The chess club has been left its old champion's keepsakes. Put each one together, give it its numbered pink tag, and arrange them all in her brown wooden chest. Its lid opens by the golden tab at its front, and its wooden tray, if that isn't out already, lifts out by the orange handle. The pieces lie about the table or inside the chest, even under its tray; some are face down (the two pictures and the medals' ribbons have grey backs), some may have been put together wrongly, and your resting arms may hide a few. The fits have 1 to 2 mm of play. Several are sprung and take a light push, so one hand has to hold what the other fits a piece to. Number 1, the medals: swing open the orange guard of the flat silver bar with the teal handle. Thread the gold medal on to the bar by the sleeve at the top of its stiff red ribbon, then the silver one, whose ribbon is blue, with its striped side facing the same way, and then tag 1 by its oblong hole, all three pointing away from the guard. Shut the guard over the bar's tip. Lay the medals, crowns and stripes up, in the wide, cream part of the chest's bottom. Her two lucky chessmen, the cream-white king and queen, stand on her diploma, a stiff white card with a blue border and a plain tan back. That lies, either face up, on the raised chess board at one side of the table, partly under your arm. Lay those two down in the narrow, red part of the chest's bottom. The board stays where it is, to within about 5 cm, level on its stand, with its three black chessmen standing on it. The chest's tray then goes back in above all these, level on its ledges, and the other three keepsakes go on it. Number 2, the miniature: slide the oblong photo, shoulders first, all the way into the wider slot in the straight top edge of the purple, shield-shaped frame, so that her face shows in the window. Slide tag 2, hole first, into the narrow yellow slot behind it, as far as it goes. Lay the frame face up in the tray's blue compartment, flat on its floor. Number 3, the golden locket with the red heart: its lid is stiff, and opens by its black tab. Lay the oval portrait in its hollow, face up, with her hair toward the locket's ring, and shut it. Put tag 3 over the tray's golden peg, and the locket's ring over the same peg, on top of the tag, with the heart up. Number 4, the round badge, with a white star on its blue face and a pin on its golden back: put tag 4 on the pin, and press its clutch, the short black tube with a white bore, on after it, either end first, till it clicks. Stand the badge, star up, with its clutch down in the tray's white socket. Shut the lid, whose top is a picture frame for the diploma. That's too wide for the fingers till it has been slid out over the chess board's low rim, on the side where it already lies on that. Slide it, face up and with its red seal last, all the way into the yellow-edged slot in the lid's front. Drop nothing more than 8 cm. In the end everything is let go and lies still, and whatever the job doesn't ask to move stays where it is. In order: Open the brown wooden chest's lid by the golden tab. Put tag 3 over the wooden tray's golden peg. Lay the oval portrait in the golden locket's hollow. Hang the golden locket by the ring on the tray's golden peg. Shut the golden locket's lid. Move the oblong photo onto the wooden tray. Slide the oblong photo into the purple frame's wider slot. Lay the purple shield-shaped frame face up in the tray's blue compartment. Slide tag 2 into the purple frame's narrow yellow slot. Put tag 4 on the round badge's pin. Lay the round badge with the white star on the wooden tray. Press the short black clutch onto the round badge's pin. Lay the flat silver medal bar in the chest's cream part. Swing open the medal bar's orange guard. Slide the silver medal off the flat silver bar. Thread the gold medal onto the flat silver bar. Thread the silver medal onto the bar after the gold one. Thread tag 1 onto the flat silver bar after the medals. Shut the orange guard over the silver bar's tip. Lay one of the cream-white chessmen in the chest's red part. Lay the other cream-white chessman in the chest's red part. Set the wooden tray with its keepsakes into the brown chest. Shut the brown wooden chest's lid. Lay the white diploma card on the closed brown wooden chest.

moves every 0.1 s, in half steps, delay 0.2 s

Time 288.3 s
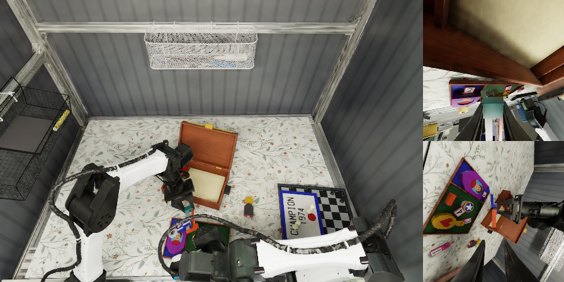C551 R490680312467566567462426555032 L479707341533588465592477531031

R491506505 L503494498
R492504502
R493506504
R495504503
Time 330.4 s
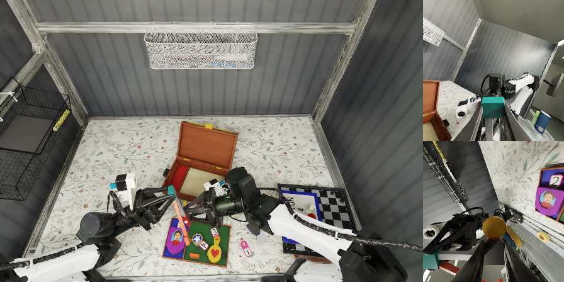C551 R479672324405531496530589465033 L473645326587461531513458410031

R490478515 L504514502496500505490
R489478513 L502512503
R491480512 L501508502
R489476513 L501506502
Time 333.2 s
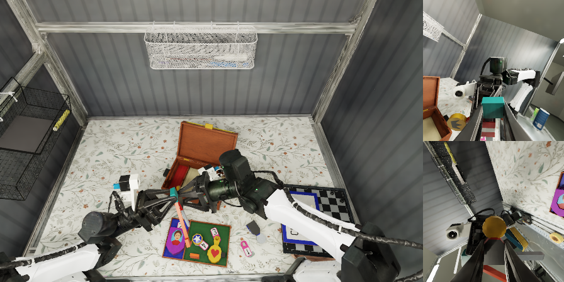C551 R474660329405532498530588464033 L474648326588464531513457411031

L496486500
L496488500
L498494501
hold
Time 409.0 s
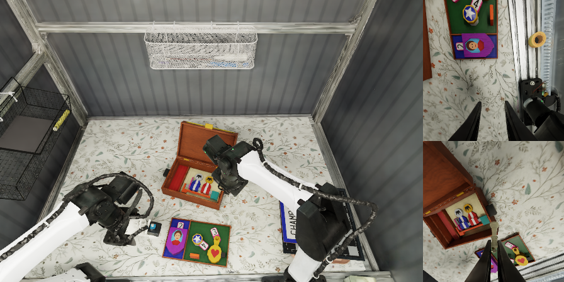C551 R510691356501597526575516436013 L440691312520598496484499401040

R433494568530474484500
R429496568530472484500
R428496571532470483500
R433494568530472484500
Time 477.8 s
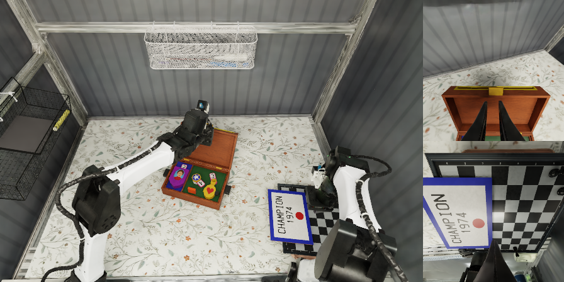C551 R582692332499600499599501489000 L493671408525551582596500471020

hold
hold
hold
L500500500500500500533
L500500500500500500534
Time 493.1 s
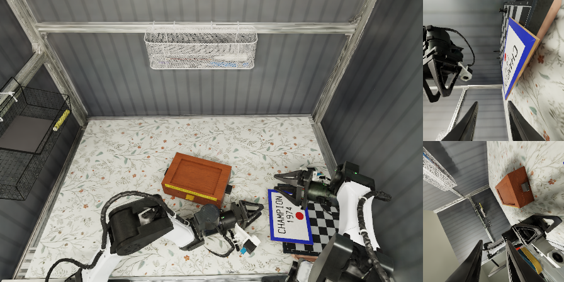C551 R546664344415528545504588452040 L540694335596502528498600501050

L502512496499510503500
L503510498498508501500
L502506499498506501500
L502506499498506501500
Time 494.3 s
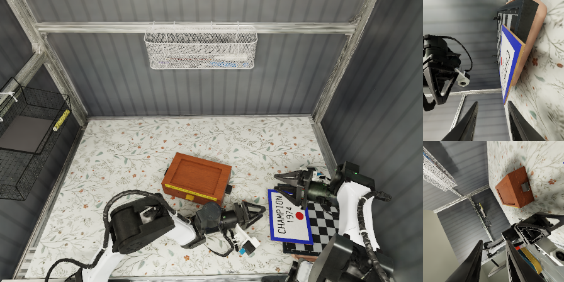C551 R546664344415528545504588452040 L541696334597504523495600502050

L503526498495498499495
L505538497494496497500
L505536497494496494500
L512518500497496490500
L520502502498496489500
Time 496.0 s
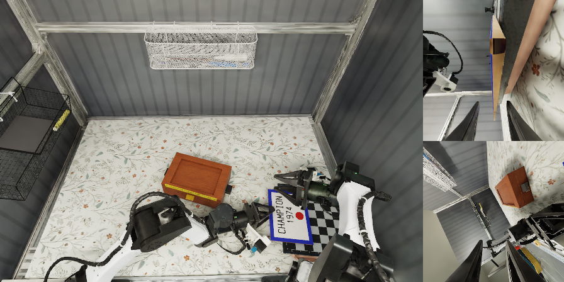C551 R546664344416529545504588452040 L552704337597502524498600499046

L504506495
L502506496
L501506495
L501504495
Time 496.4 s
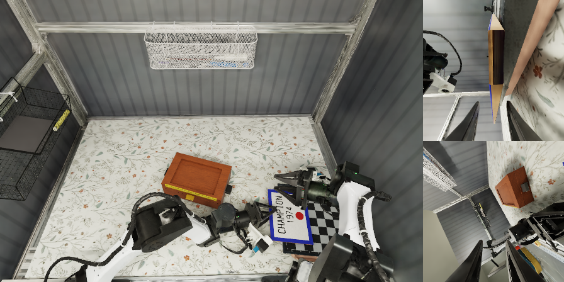C551 R546664344416529545504588452040 L553704337597503524497600499046

L502504496
L501504497
hold
hold
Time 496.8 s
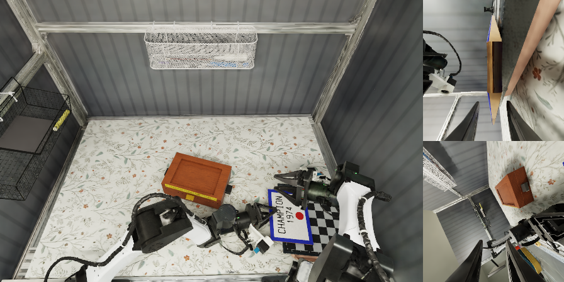C551 R546664344416529545504588452040 L553705337597503524497600498046

hold
L500498500500500500460
L500498500500500500460
L500498500500500500476
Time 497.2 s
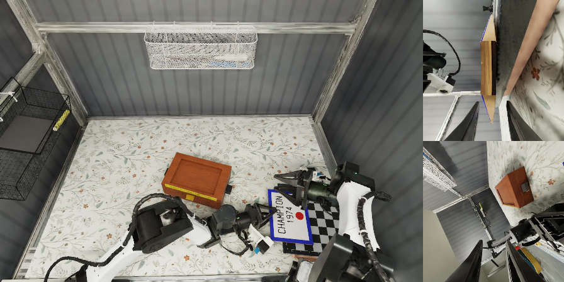C551 R546664344416529545504588452040 L553705337597503525497600498024

hold
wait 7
R474502504492502498500 L493488500
R450506506485504498500 L488474500
R431506513477508497500 L475456501
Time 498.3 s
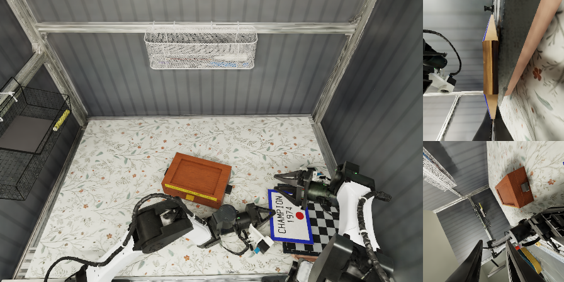C551 R545664344416529545504587451040 L553705337597503525498600498004

R436502529473514497500 L464440503
R468502540478518499500 L443434506491502496497
R494500541485520502500 L428430508483504491497
R511500535491518501500 L415428513477506485497
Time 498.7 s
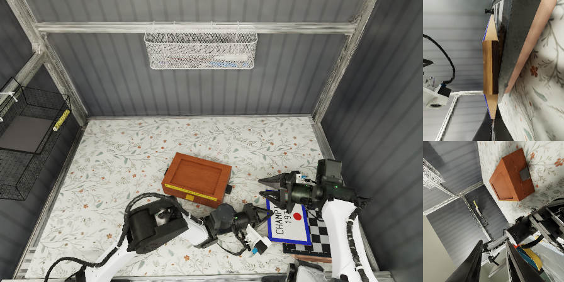C551 R532666341415536539509582444040 L549702335597508525493600495004

R510496524497512499500 L412426513475508482497
R507494519502508499500 L414426504474510480497
R506494518504506500500 L417424498474512480497
R504494514 L443428494485510479497
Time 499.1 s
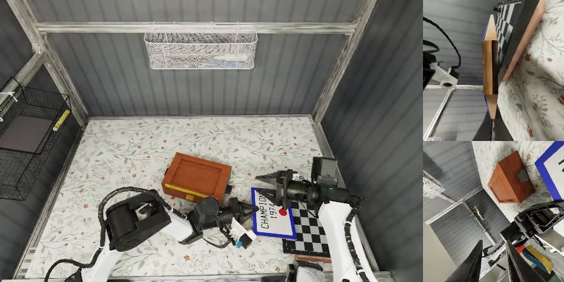C551 R533666344418537542504579439040 L534699339596512524492598480004

R502496508 L443428494485510479497
L436432494483512480497
L418434495479512480497
L437432500486510480497
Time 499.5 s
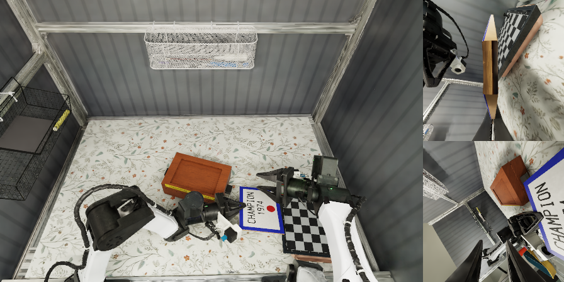C551 R533665346418537545503580440040 L524695338597512521495594467004

L439434495486510480497
L434438490484512481497
L418440491481514483497
L439442495488510484497
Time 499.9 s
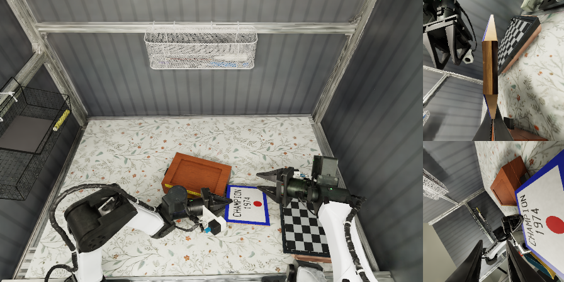C551 R533666346418537545503580440040 L513691340598511519499589455004

L442446492486512485497
L445460486486514488497
L441466484485514490497
L444466489488510491497
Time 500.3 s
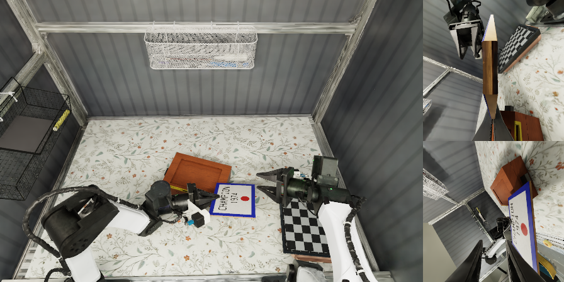C551 R533666346418537545503580440040 L503685341598507516503585447004

L456468484489510493497
L469476483491510493497
R492502502 L480482486497510495497
R487506505 L490488487500508496497
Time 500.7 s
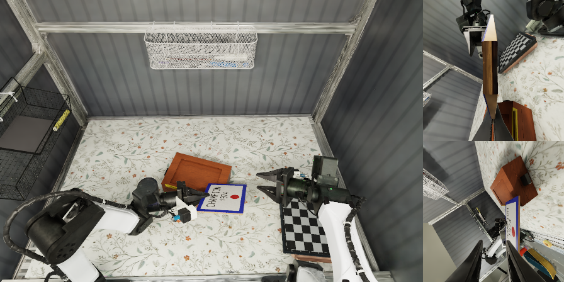C551 R533666346418537545503580440040 L495681341599505514504580440004

R485506509 L493490488502506496497
R485504514 L494490490503504498497
R487502517 L493490492505504497497
R487500517 L494488494505502497497
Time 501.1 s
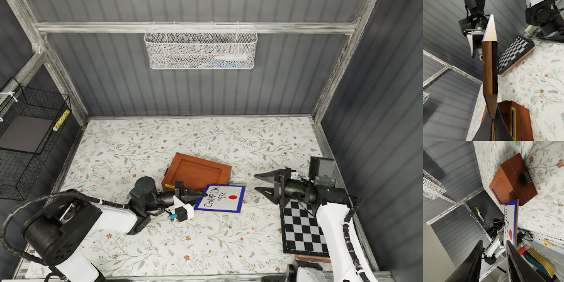C551 R531667346418537543504580440040 L495681341599505512503579438004

R490500515 L495488496505502497497
R495498512 L498488497
R499496510 L500490500
R501496509 L499496503
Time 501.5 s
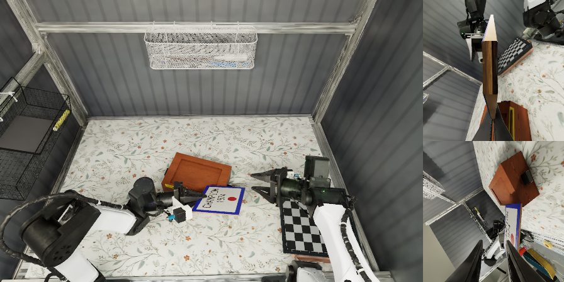C551 R529668347418537544504580440040 L494680340599505511503579439004

R500494507
R500496507
R499496505
R500496504
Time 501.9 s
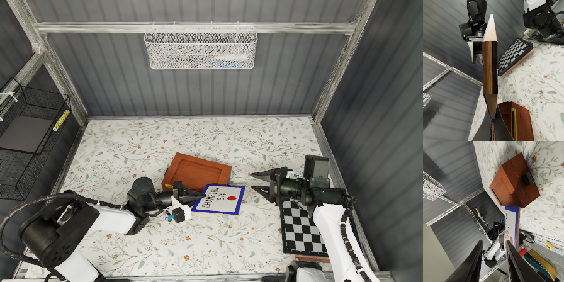C551 R529668348418537544504580440040 L494679340599503511504580440004

hold
hold
hold
R498510492
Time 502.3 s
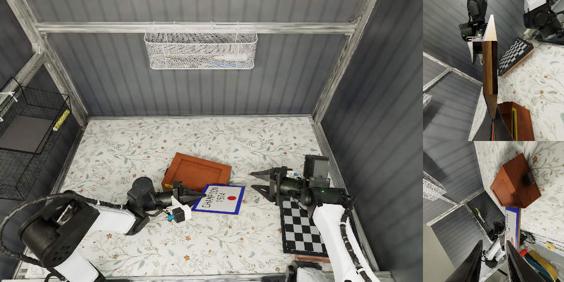C551 R529668348418537545503580440040 L494679340599503511504580440004

R497524483499502498500
R496534474
R497540472499504498500
R496538474
R496538477501504497500
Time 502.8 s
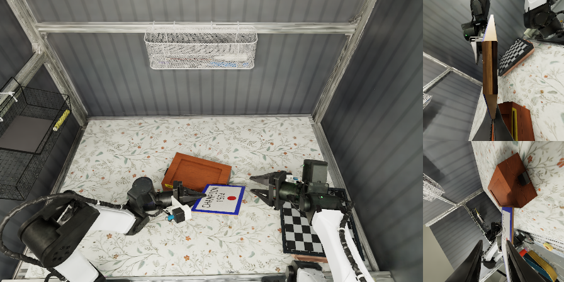C551 R529672345419537545503580440040 L494679340599503511504580440004

R488532488
R483526499
R478520511
R478516518
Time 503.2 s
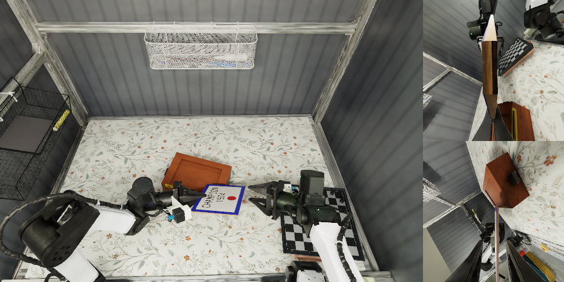C551 R527678341420538545504579439040 L494680340599504511504580440004

R478512522
R481512523
R485512523502506499500
R492508518502506499500
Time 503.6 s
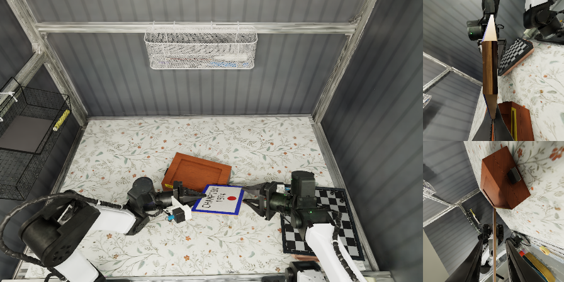C551 R522680342419539545504579440040 L494680340599504511503580440004

R493508516
R492508514
R489510513
R489512513
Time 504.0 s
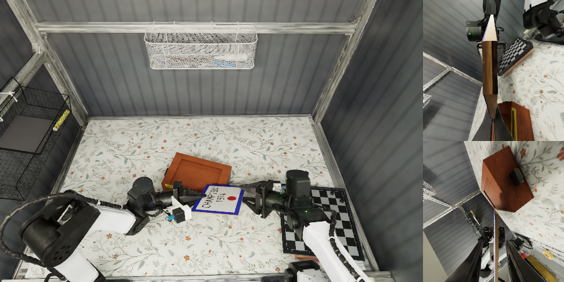C551 R521680344420538546504580440040 L494680340599504511503580440004

R493510511
R498508508
R501504506
R500504504
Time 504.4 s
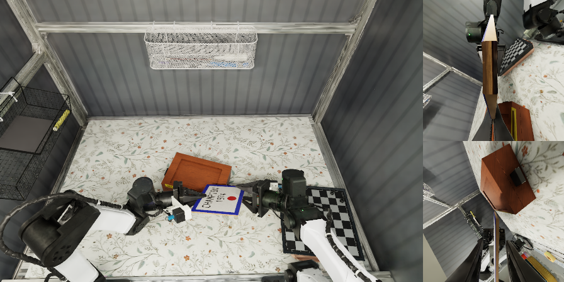C551 R519681346420539546504580440040 L494680340599504511503580440004

R502506503
R501506502
R501506502
R501504502
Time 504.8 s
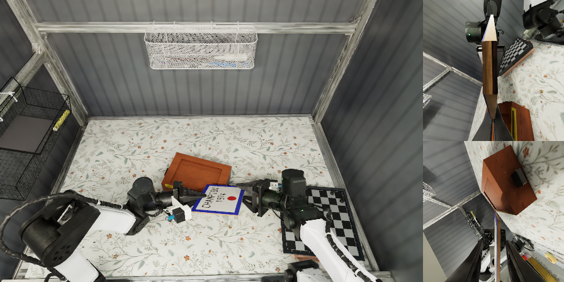C551 R519682346421538547503580440040 L494680340599504511503580440004

hold
R500500500500500500461
R500500500500500500461
R500500500500500500483
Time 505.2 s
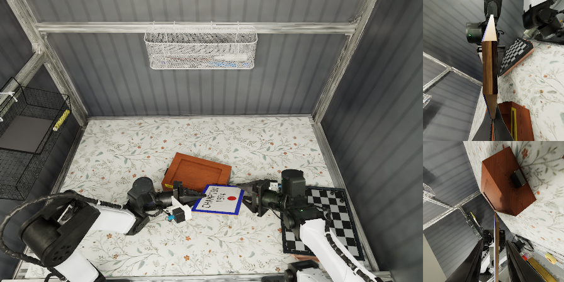C551 R519682346421539547503580440018 L494680340599504511503580440004

hold
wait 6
L501502497500500500537
L501500497500500500537
L501500497498500501525
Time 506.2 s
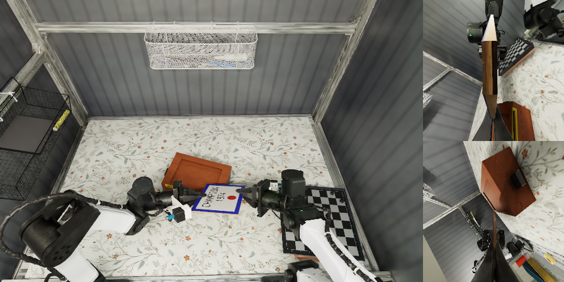C551 R519682346421539547503580440004 L494679340599503511504580441015

hold
hold
hold
hold
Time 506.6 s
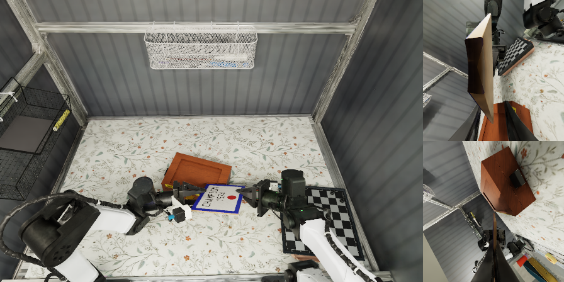C551 R519682346421539547503579439004 L494680340599504511503580440039

L483496499
L470496497
L448494491
L434496486
L422494490503498501500
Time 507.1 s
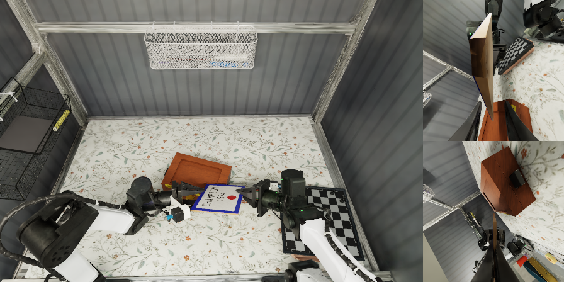C551 R519682346421539547503579439004 L491680341599504513504580440039

L417494493506496503500
R495498508504508495497 L423490511512486509500
R490498515508516490497 L432490526515478514500
R484496528512526486497 L440492536516470519500
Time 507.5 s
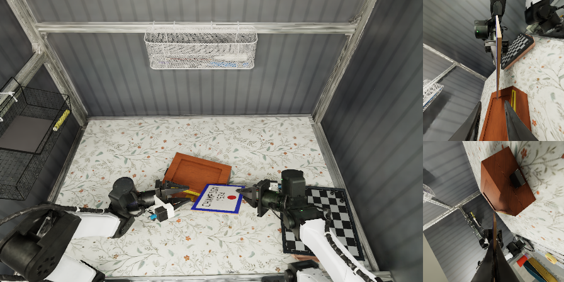C551 R519682346421539547503580439004 L477677343598503520508582444039

R487494540515538482497 L440502545513464522500
R492496549518546480497 L438504556513460522500
R496494556520552479497 L437502563515458521500
R500492563520556479497 L435494567517456520500
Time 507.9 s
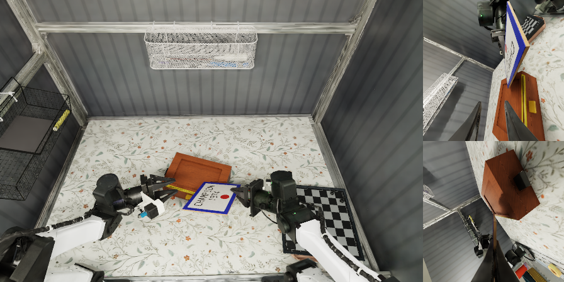C551 R513683348429543556507583444004 L468673348593508536510589455039

R504490565520558479497 L435486567519456521500
R504476570524560481497 L454486548515468514500
R503464572529560483497 L473492530511480510500
R503458572530560484497 L489498516504490507500
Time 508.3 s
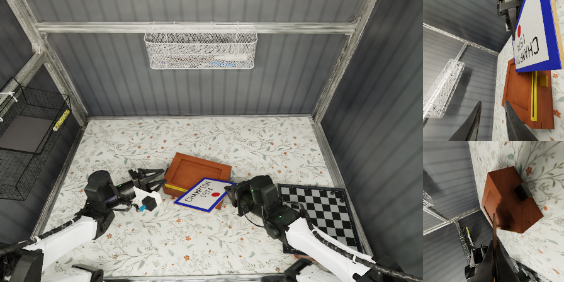C551 R510687353448549570510585448004 L458672357583512555510593465039

R504460570530560484497 L493496509502494503500
R505460564530558484497 L495492508
R503462561530558484497 L497486506
R506462557530558484497 L499486505
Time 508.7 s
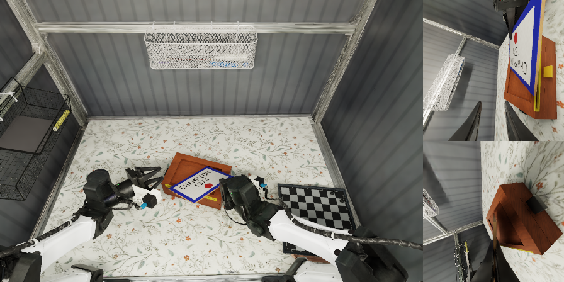C551 R506686361470546584511589455004 L457673359580514558509593465039

R507464551529554485497 L498488504
R512466540524546490497 L498496501
R519470524519534496497 L506500506
R522474513512524500497 L512502509
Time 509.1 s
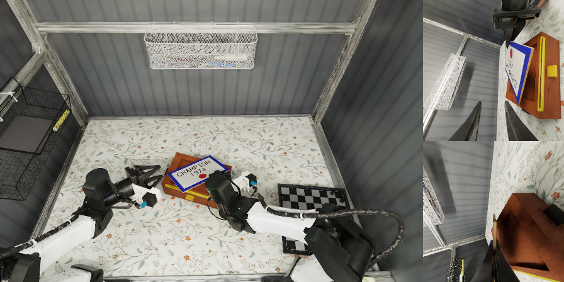C551 R503684368492538592513592463004 L457672359580513559509594466039

R518480508508516502497 L516504511
R513484506506512503497 L517506513
R510486506506510503497 L521504511
R509486504506510503497 L522500513
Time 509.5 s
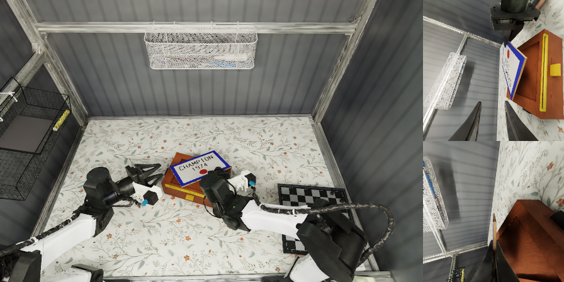C551 R504683369498535594512593465004 L458672361579514560509594466039

R506488503504508502497 L518496510
R504492502 L511496507
L506496503
L507498500
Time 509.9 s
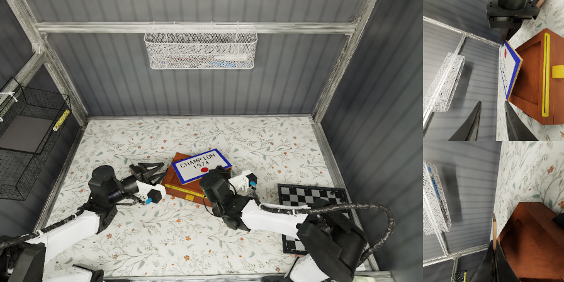C551 R506681370501533595509594467004 L459673362579515560508594466039

R499506498 L507498500
R499506498 L507498500
R499506498 L507500500
R499506498 L504500500
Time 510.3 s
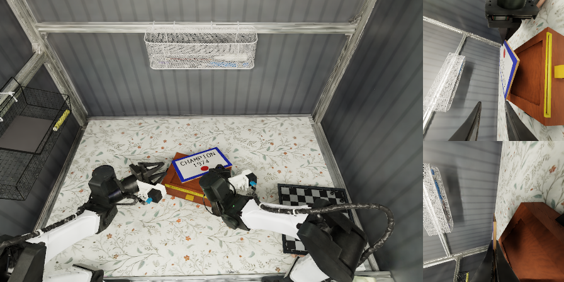C551 R506681370501532595509594468004 L460672363579514560509594467039

R499506498
R500506500
R500504500
hold
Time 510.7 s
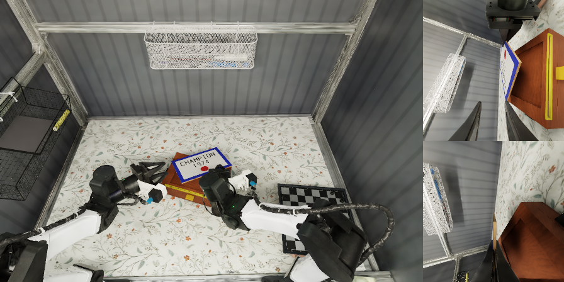C551 R506681370502533595509594467004 L460672363579513560509594467039

hold
hold
L505516497
L510532494498498501500
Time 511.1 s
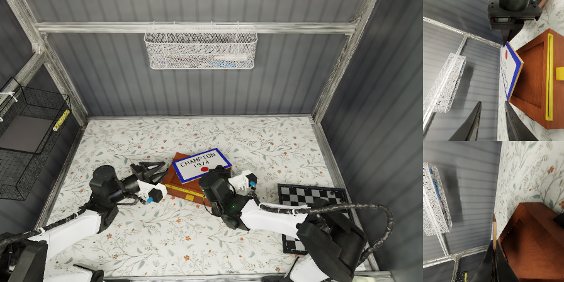C551 R506681370502533594510594467004 L460672363579513560510594467039

L514546492
L512556488497494502500
L513548495498494501500
L515536502500494500500
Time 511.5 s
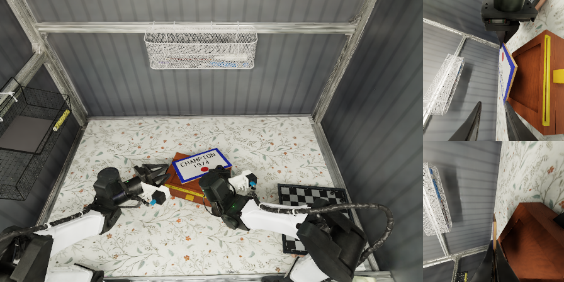C551 R506681370502533594510594467004 L463677362579514559509593465039

L519520512503494501500
L519514517503494501500
L519504521504496500500
L519496524505496497500
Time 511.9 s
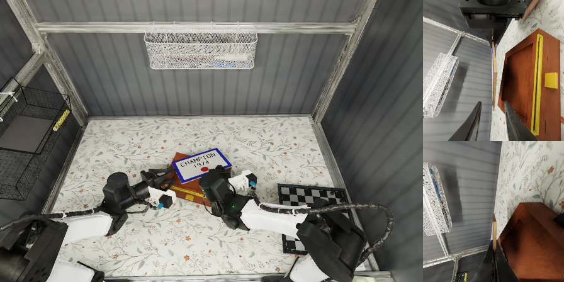C551 R506681370502533594510594467004 L467683362579516560508593464039

L516490523505496497500
L509490515505496497500
L508492514
L508494514
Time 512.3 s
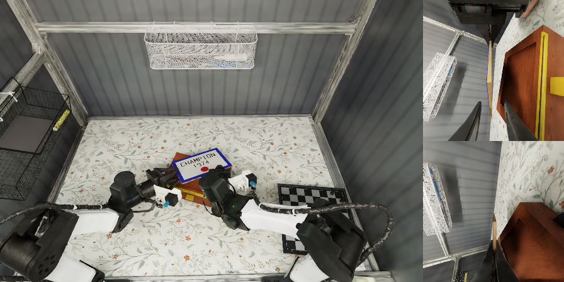C551 R506681370502533594510594467004 L470684365578515561509593465039

L513496513
L514496515
L510496513
L503498510
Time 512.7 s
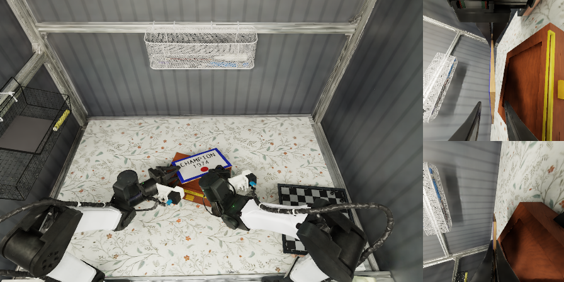C551 R505681370501533594510594467004 L472684367578515561509593465039

L500496504
L499496503
L499496503
L499496503
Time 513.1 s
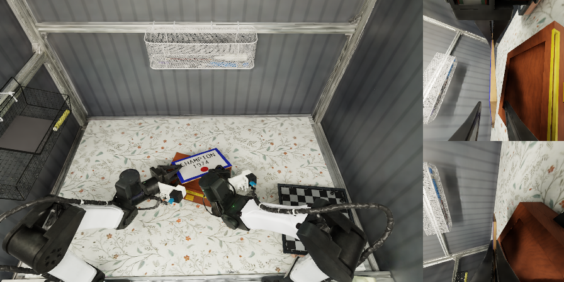C551 R505681370501533594510594467004 L472684368578515561509593466039

hold
hold
L499498503500500500460
L501500502500500500460
L500500500500500500482
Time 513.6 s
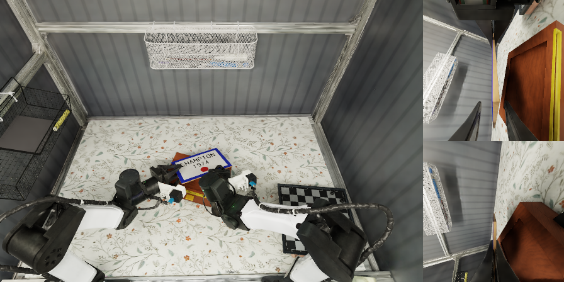C551 R505681370501533594510594467004 L473683368577514562510594466018

hold
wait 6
R502502499500500500538
R502502499500500500538
R502502499500500500524
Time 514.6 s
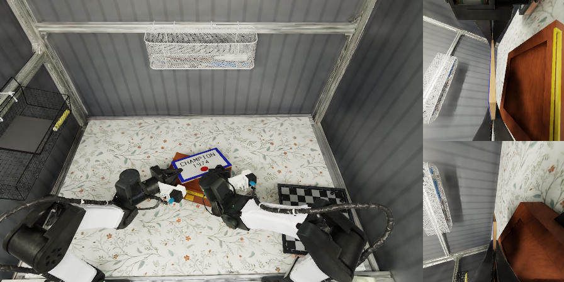C551 R505681370501533594509594467016 L473683368577514562510594466004

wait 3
R500498484
R501492469
R501484451
R507476438
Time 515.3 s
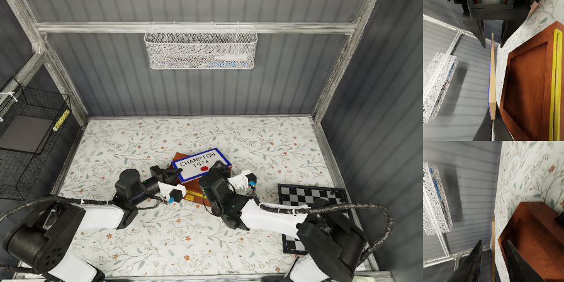C551 R504681369500533594510594467040 L473683368577514562510593465004

R504464440493498492500
R500464444484494481500
R490460455477488469500
R480454458473484467500
